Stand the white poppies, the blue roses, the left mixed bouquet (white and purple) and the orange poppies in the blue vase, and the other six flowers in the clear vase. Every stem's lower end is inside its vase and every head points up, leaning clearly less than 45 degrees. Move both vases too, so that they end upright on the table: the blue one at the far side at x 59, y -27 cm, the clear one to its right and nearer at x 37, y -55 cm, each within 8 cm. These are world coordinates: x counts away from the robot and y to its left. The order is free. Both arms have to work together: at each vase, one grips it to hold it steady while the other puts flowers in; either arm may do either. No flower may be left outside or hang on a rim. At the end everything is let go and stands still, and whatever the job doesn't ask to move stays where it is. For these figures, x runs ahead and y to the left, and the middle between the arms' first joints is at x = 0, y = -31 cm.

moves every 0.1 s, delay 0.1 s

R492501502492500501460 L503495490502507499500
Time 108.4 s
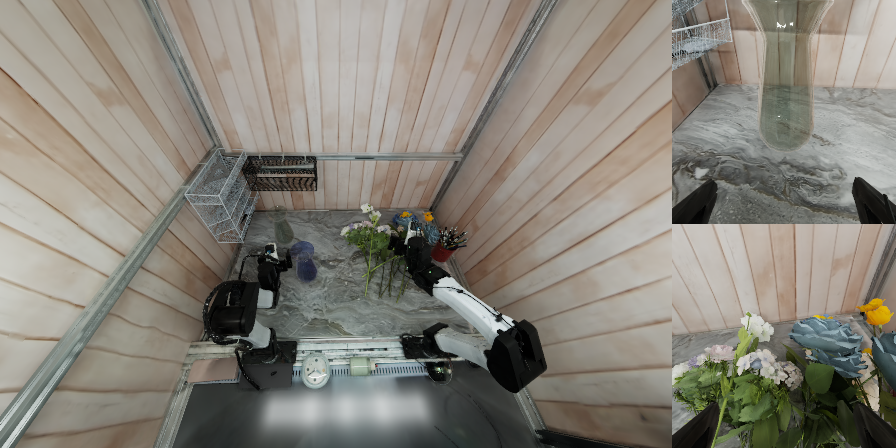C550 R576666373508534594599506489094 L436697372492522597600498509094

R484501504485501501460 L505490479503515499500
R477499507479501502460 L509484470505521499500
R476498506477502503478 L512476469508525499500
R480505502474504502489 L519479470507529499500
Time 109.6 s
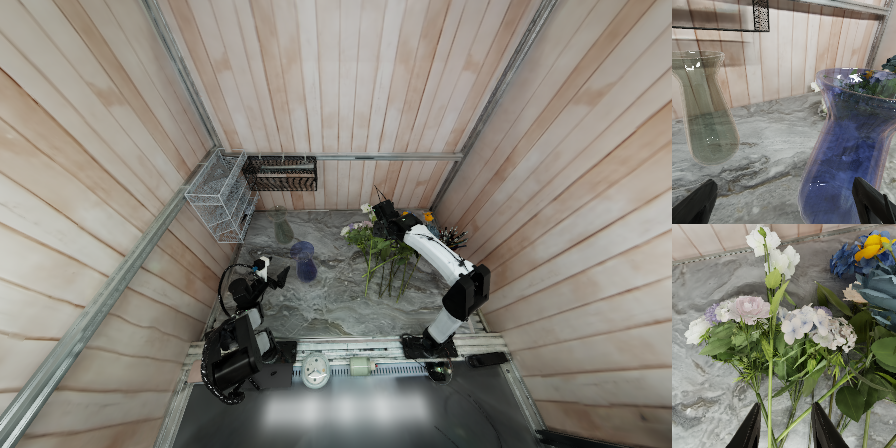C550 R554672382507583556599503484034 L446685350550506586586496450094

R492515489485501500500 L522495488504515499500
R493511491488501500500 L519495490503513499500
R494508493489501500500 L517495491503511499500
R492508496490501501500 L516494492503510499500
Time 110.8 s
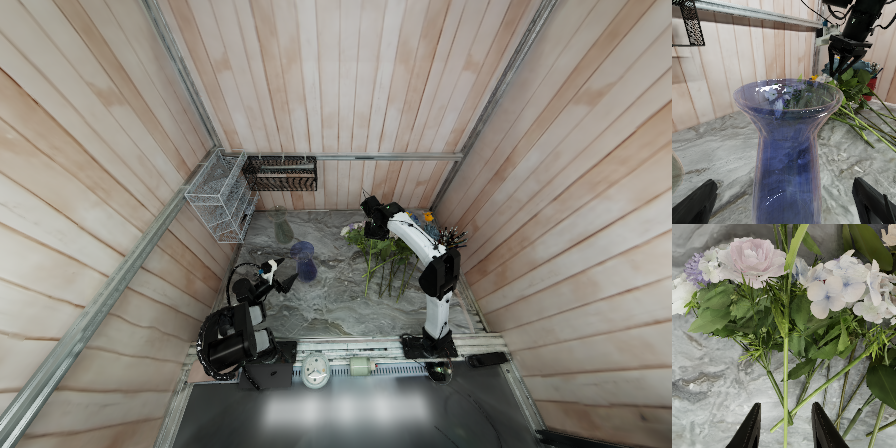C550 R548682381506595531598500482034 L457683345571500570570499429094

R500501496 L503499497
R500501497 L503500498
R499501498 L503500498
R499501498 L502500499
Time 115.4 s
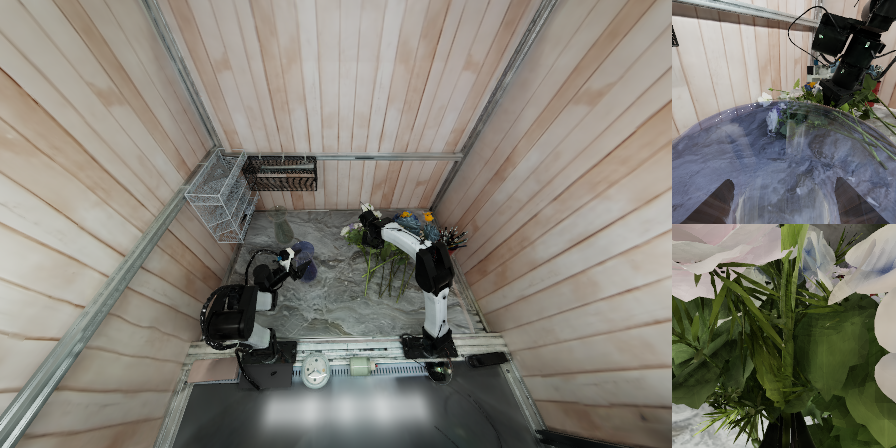C550 R549706387508594533598498482005 L471683357573500568568498427070

hold
hold
hold
hold
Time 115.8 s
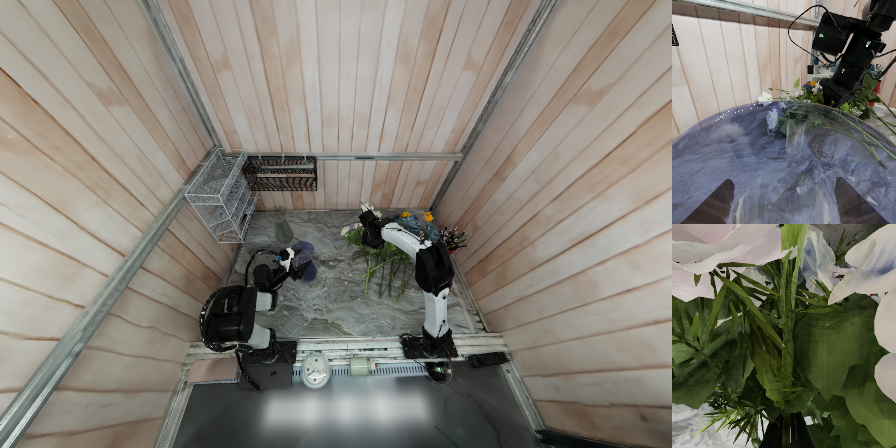C550 R549706387508594533598498482005 L471683357573501569569498427070

R500475496
R500449493
R499426489502498501496
R498415485505497502496
R496414474510493503496
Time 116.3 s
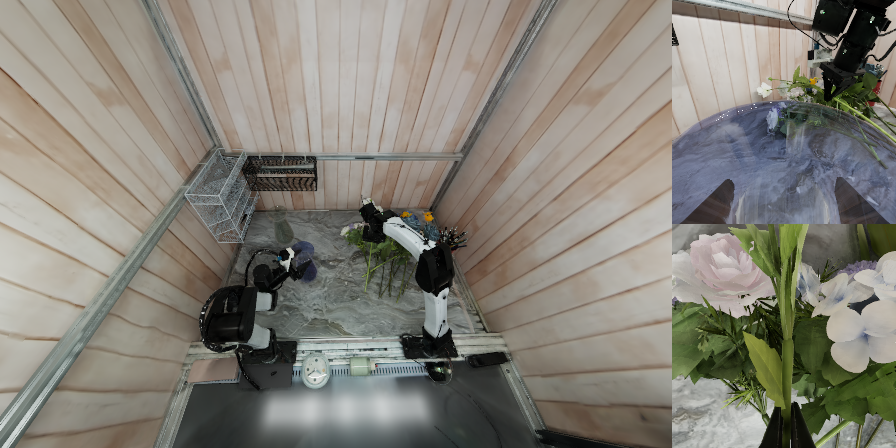C550 R548694388507594534598499481005 L471683357573501569569498427070

R493410468515489505496
R490406466522486507496
R488407469526483508496
R486413471528482508496
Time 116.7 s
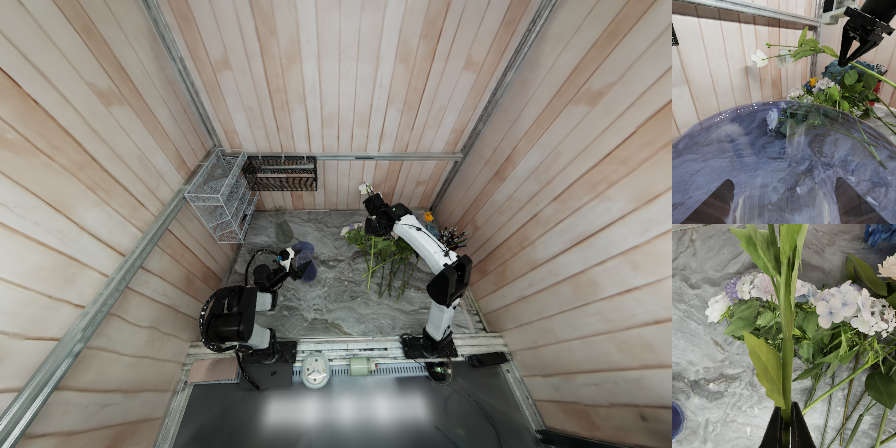C550 R545669380498588547599507490005 L471683357573501569569498427070

R482417476530481509496
R479419477532481509496
R478417477534480510496
R474414476535480511496
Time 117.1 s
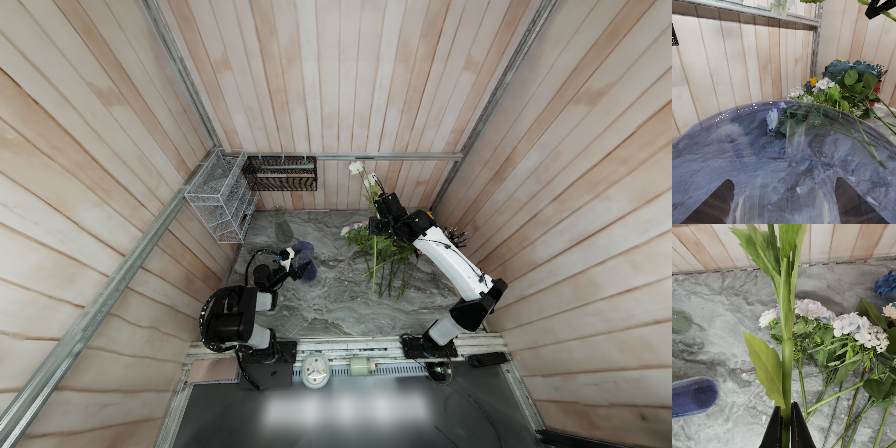C550 R540647370481573565598516511005 L471683357573501569569498427070

R472412476536481512496
R466413473537481513496
R463416471537481513496
R458418468536482513496
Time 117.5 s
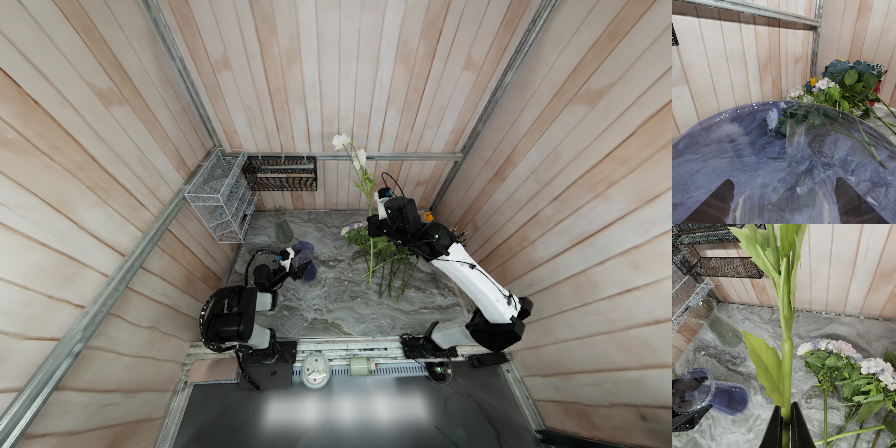C550 R530626361461550577592518535005 L471683357573501569569498427070

R456418466537482514496
R452421464536483515496
R452425463535484516496
R449426465535486517496
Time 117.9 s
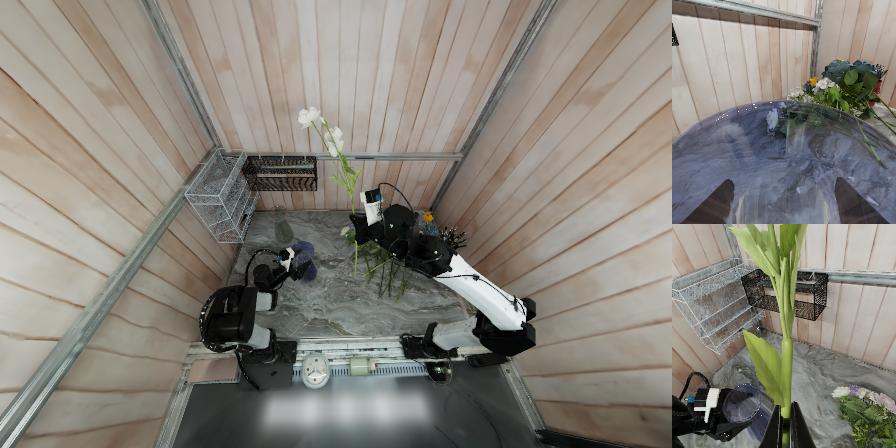C550 R513611350441523577580513558005 L471683357573501569569498427070

R445431469534486517496
R437447485530488515496
R433461498526490513496
R438473515520493512496
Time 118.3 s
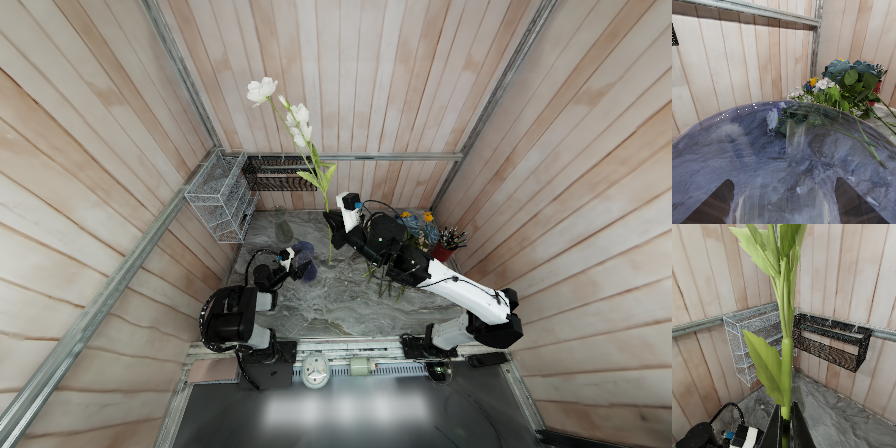C550 R492600344429499570570504571005 L471683357573501569569498427070

R446478524516494512496
R454481530513495512496
R457483534511496512496
R475477521510497511496
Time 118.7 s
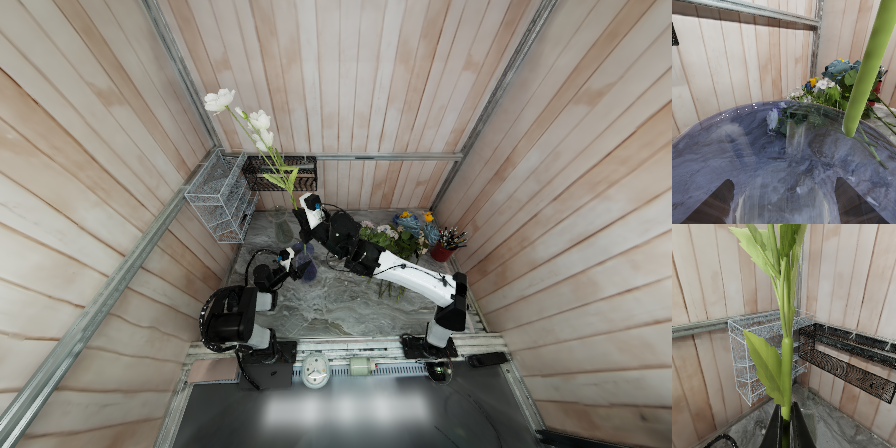C550 R470607354426492567568499574005 L471683357573501569569498427070

R491473505509496509496
R504466492508496508496
R509458489509497510496
R509459489508497509496
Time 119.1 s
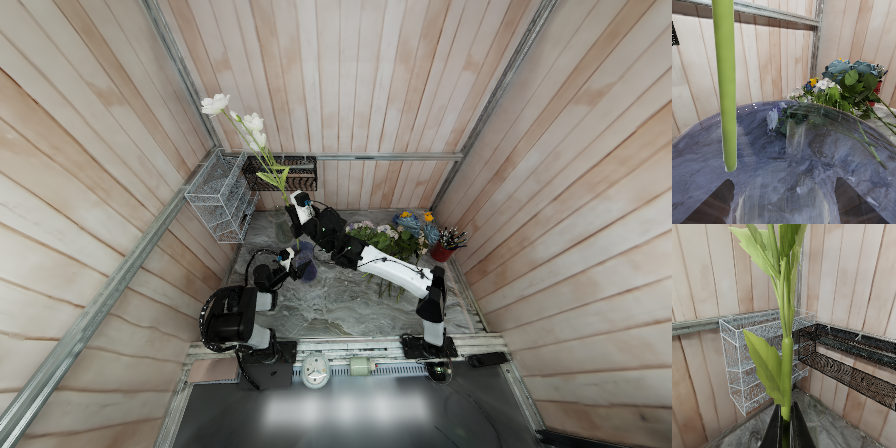C550 R463611361427491567568499574005 L471683357573501569569498427070

R509461490508497509496
R509465491507498508496
R508473492505498506496
R508481494503499504496
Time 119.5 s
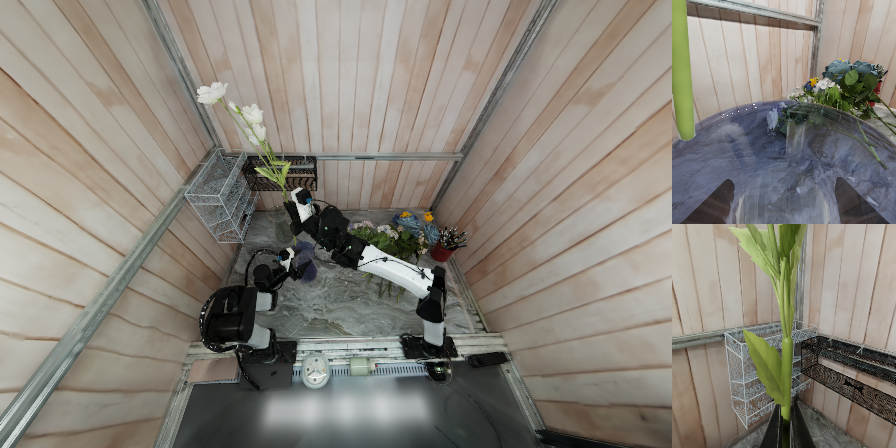C550 R464605359426484565566499575005 L471683357573501569569498427070

R507487496
R504493498
hold
R498506502
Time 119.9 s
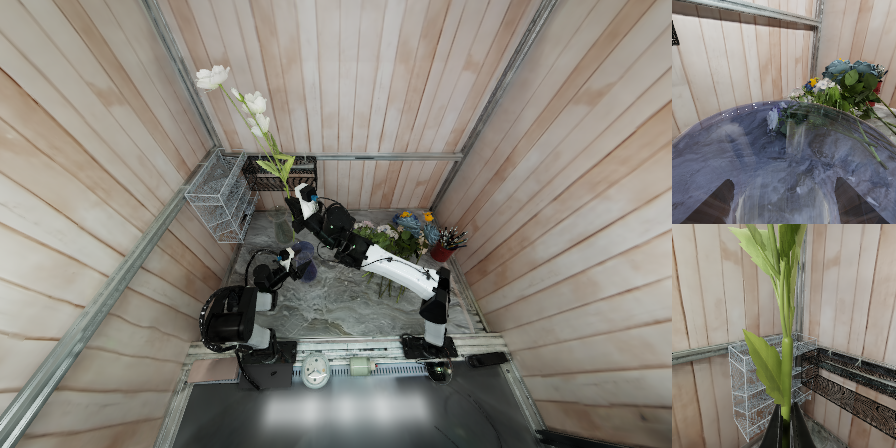C550 R466599358426479564566500576005 L471683357573501569569498427070

R497508502
R497508501
R497508502
R497507502
R498507502
R497507502
R497507502
R498506501
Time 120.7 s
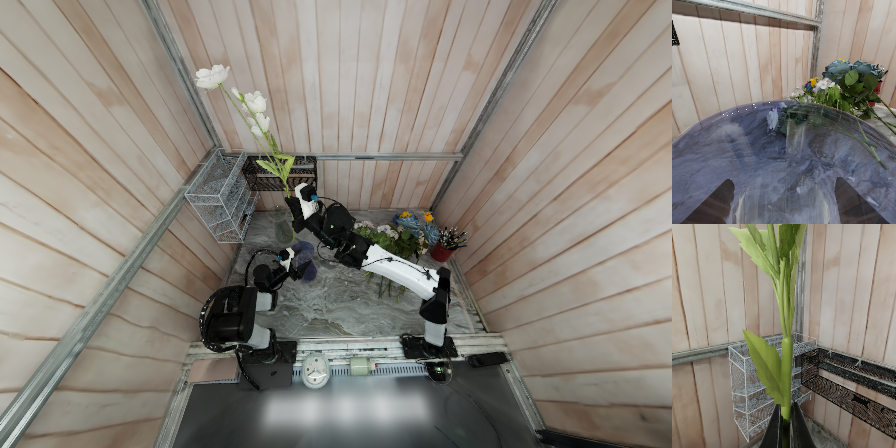C550 R466600358426479564566500576005 L471683357573501569569498428070

R498505501
R498505501
R498504501
R498504502
R496514503495500494496
R493524505490500488496
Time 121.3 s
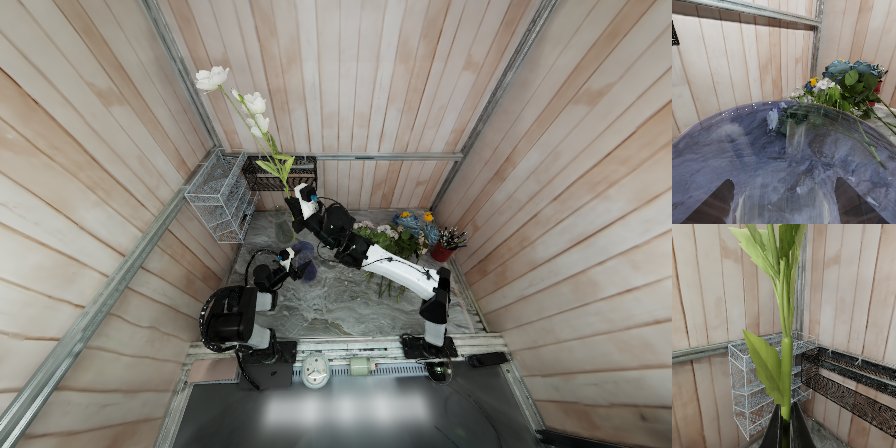C550 R466600358426481564566499576005 L471683357573501569569498428070

R490536507489500487496
R489546508490500489496
R488548508492500491496
R487554508492500492496
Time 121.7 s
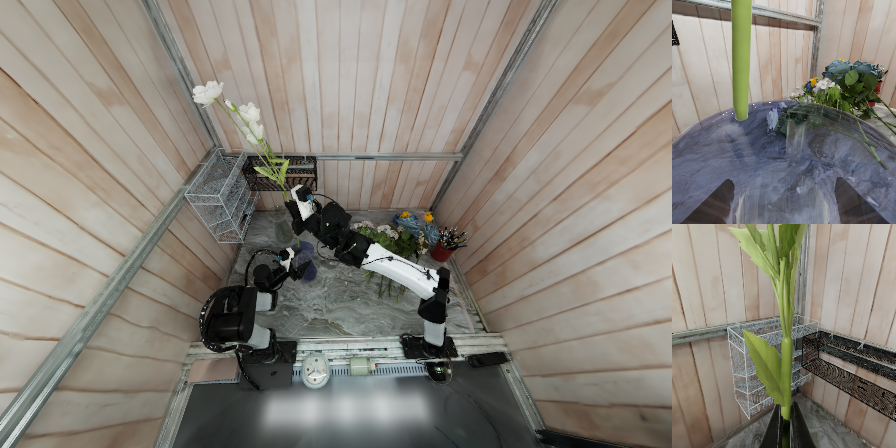C550 R464606358424492565565498576005 L471683357573501569569498428070

R488555507493500493496
R490547506494500495496
R492544506495500496496
R493541505496500498496
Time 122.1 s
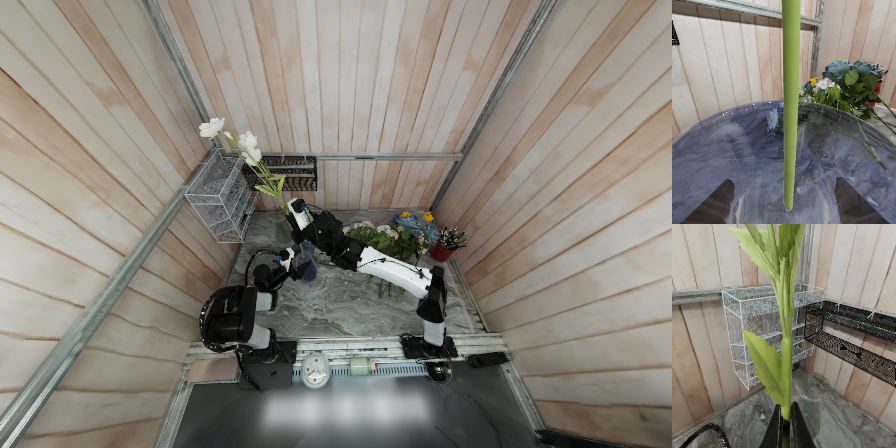C550 R462622360424505565565497576005 L471683357573501569569498428070

R495534505
R495536505497500499496
R496537505497500499496
R496532505
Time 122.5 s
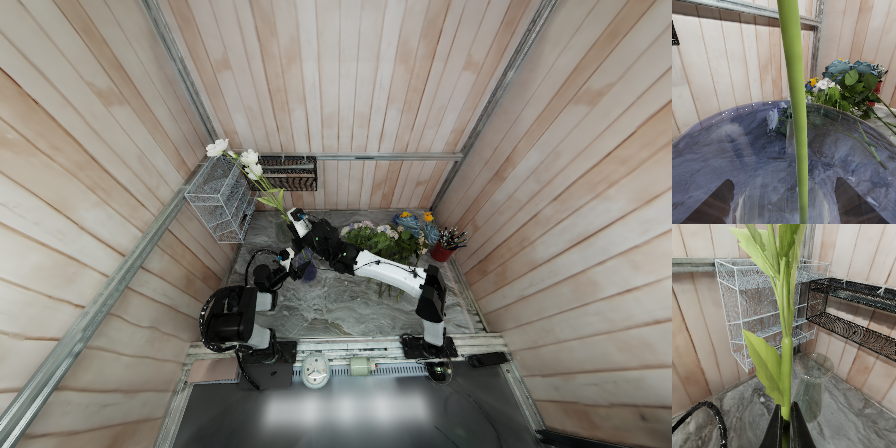C550 R461634360424511565565496576005 L471683357573501569569498428070

R496537504497500499496
R496536504497500500496
R496535504497500500496
R497525504
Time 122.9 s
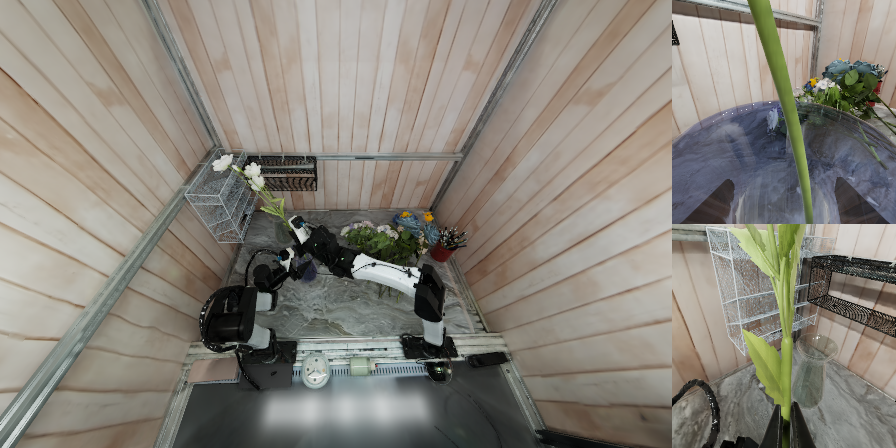C550 R461646361425516564565495576005 L471683357573501569569498428070

R497520503498500501496
R497517503
R497516503499500502496
R497519502498500501496
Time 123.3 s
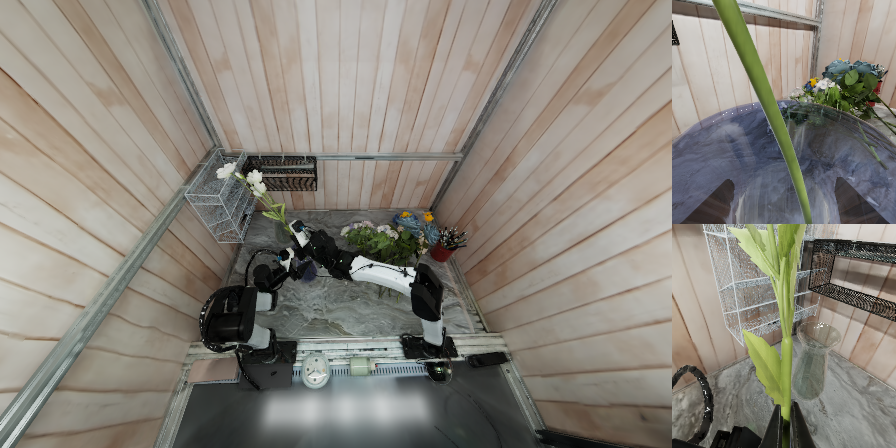C550 R460651361426519564565495576005 L471683357573501569569498427070

R497519502
R497516502
R498515502498500501496
R498515502
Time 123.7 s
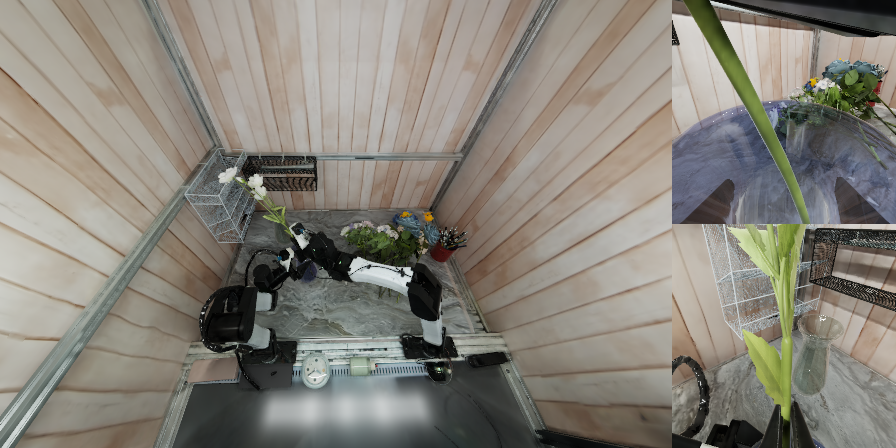C550 R460655361426521564565495576005 L471683357573501569569498428070

R498515502
R498513503
R497510503
R498507502
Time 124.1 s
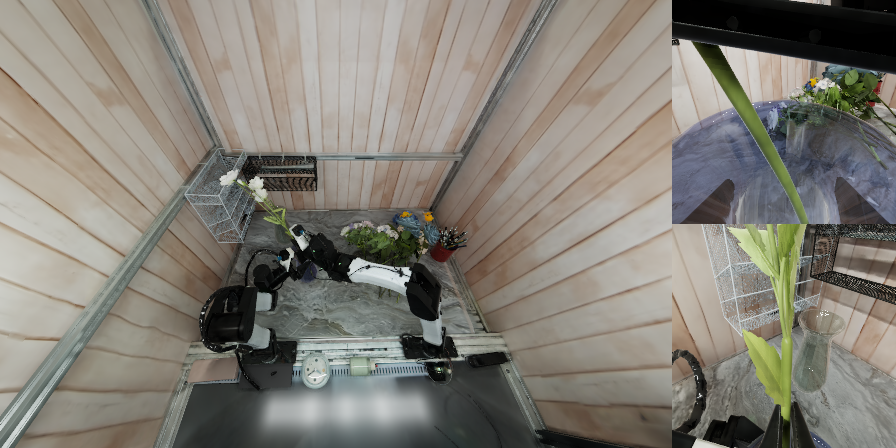C550 R460658361426522564565495576005 L471683357573501569569498428070

R498506502
R498505502
R498505502
R499506502
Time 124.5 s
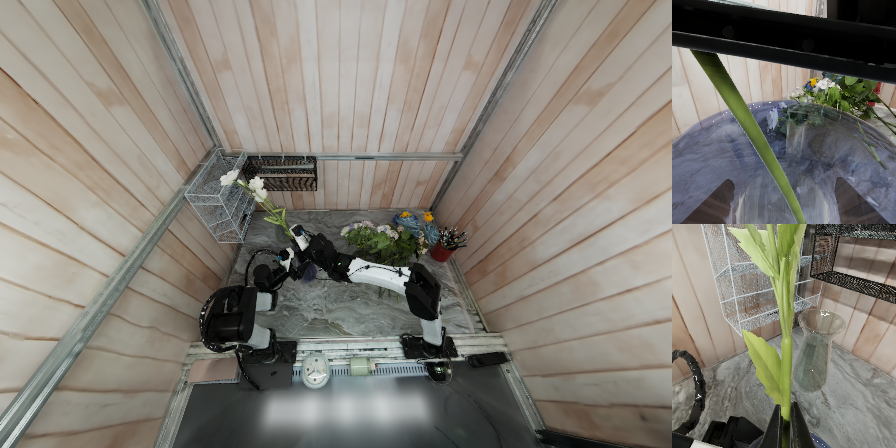C550 R460658361426521564565496576005 L471683357573501569569498427070

R499505501
R499502500
hold
R500498499
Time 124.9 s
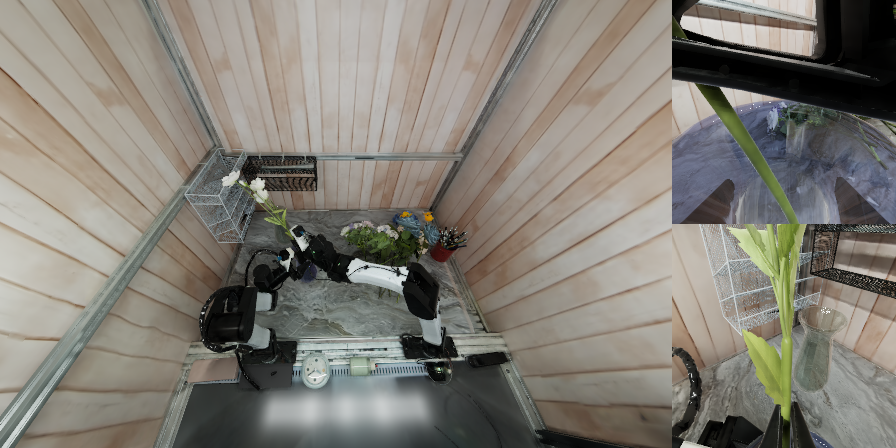C550 R460660362426521564565497576005 L471683357573501569569498427070

hold
hold
hold
R500500499500500499540
R500499499500500499540
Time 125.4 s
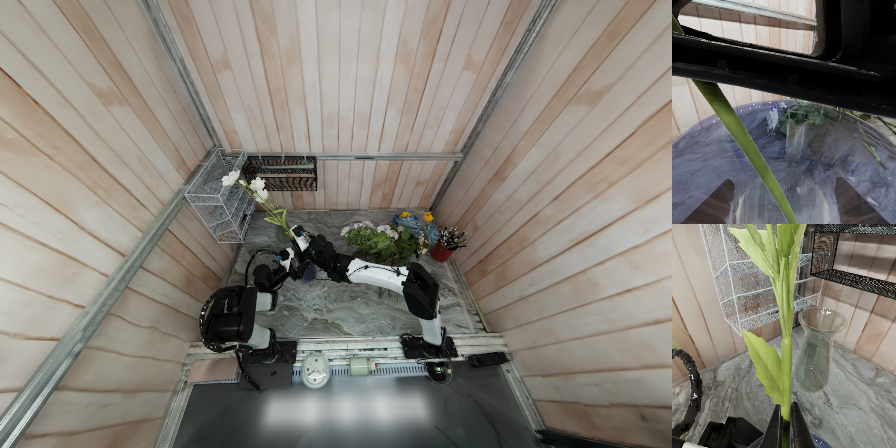C550 R459660362426521564565497576011 L471683357573501569569498427070

R500499500500500499526
hold
hold
hold
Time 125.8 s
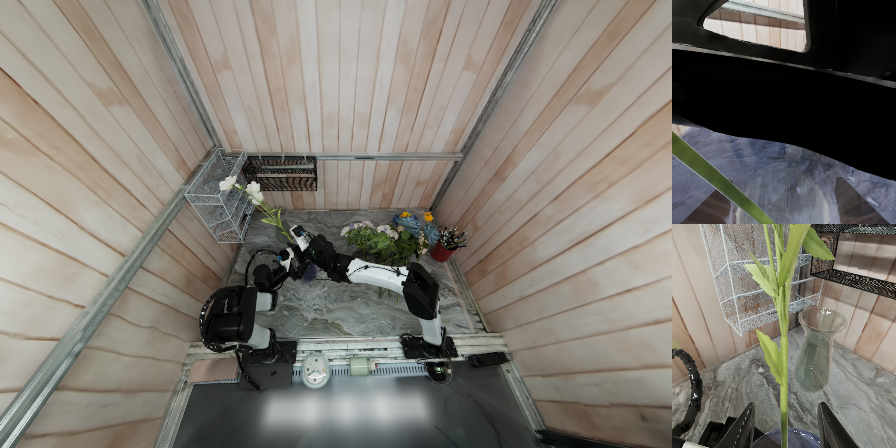C550 R460660362426521564565497576043 L471683357572501569569498428070

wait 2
R521497485
R542495470
R563492460499502500500
R569476459500503504500
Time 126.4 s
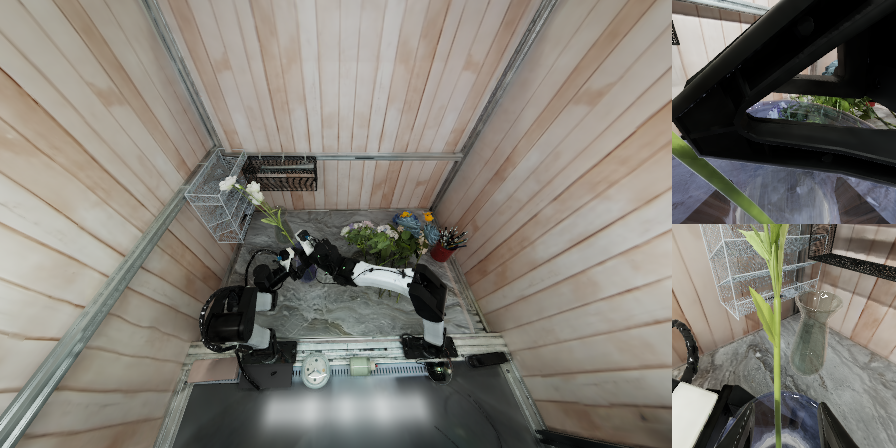C550 R468665358428527564565496576043 L471683357573501569569498428070

R570468469496509506500
R574476481491515505500
R578491495483522500500
R583508504476527496500
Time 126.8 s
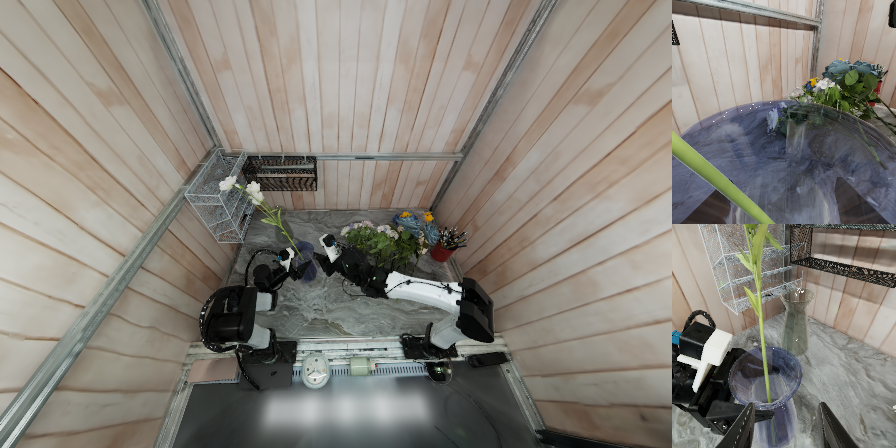C550 R489655348431526567570502571043 L471683357573501569569498428070

R584519511471530493500
R586523515469532492500
R584521513469532493500
R584520510469532493500
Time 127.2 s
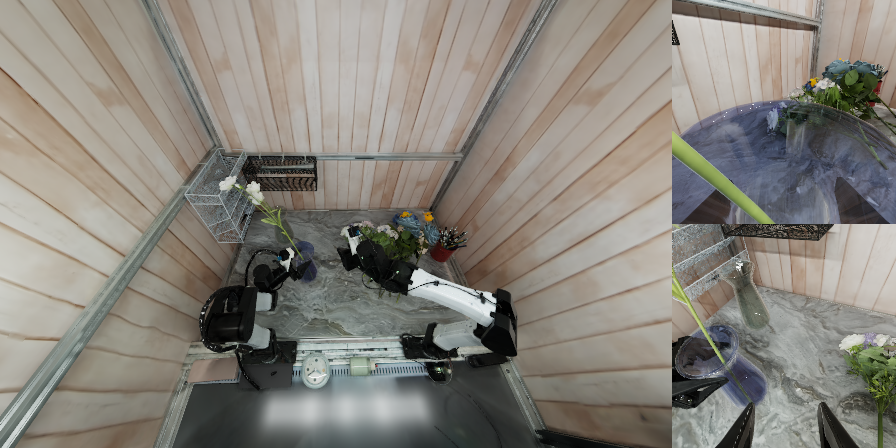C550 R513657353452547574587514547043 L471683357573501569569498428070

R583523506469532493500
R582526504469531493500
R578534502469530494500
R574541501467529493500
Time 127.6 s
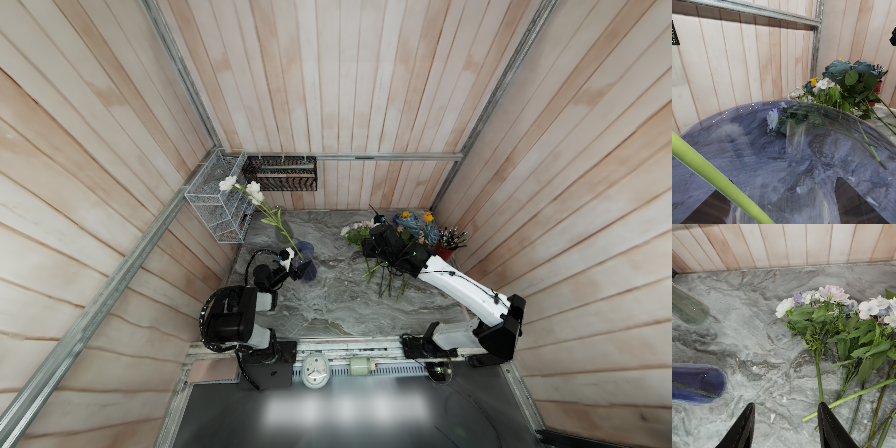C550 R538659359479568570598518511043 L471683357573501569569498428070

R570545499466528493500
R567542499467528494500
R566539498468528495500
R566537497469527496500
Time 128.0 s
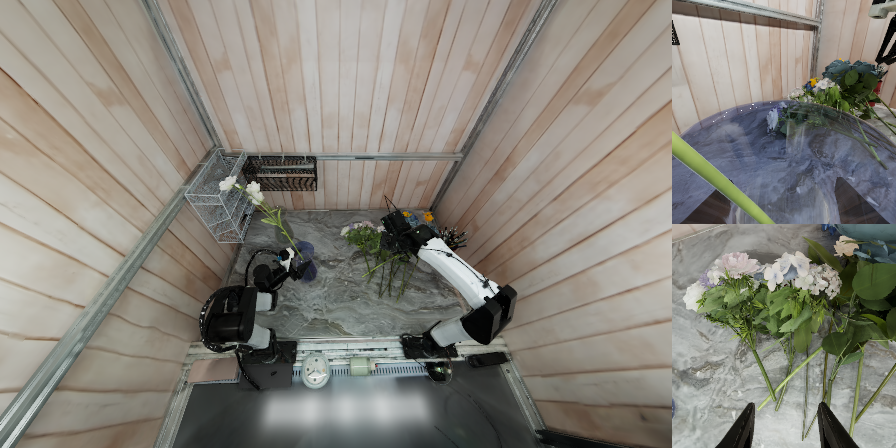C550 R561671364504587549596510475043 L471683357573501569569498428070

R544526492477518497500
R522515487485509498500
R504505485492502499500
R499500489496501500500
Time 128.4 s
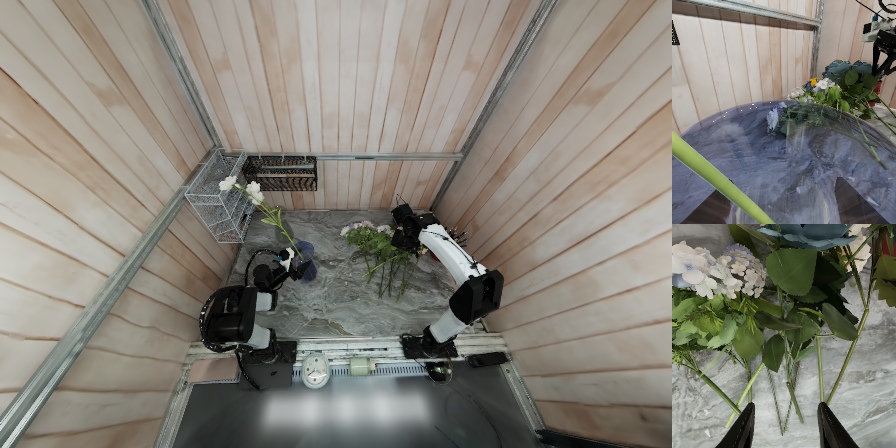C550 R576679366514595529589500455043 L471683357573501569569498428070

R500500491497501499500
R500500492497500499500
R500500494
R501499496
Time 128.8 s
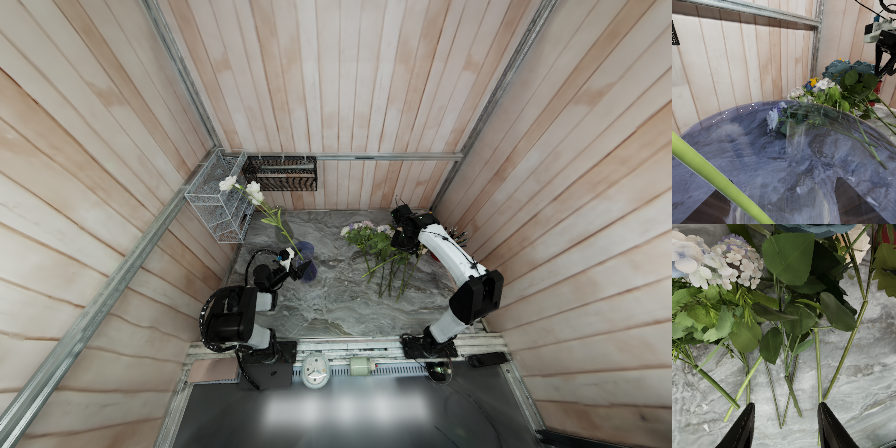C550 R575679364514595526589499455043 L471683357573501569569498428070

R501500498
hold
hold
hold
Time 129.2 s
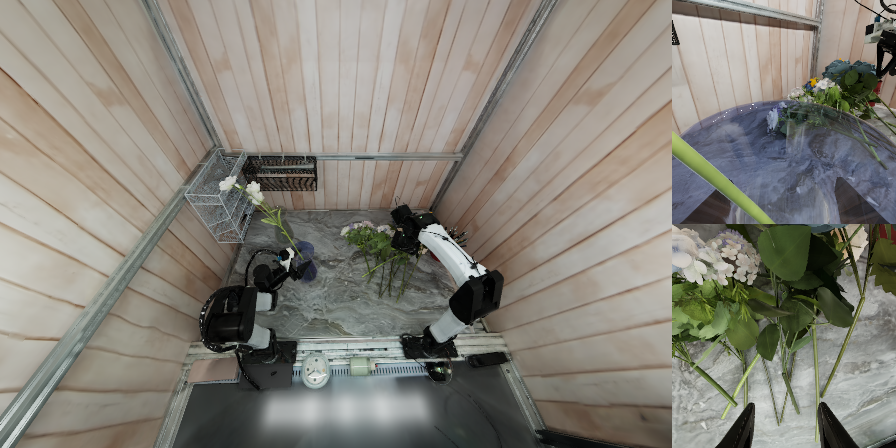C550 R575679363514596525589498455043 L471683357573501569569498428070

R503513504501503500505
R506528508501505500500
R507535510500506500500
R509540513501506500500
R509540517502506500500
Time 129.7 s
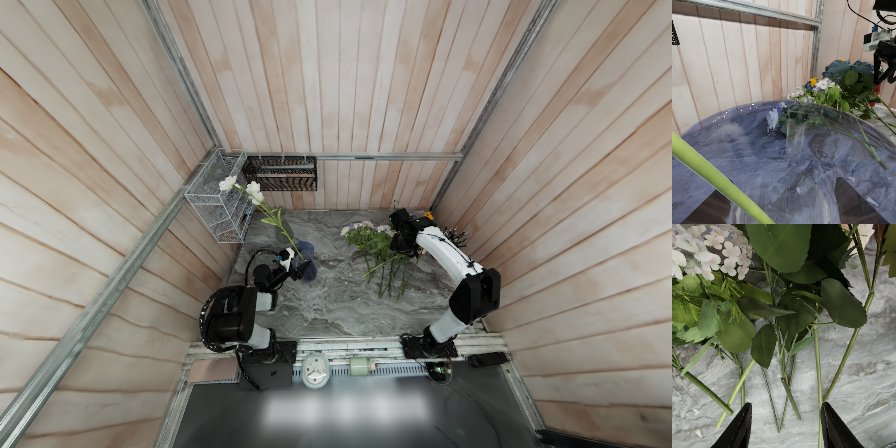C550 R576685363515596524588498452047 L471683357573501569569498428070

R509541516502505500500
R506530513502503500500
R506525513
R506522512
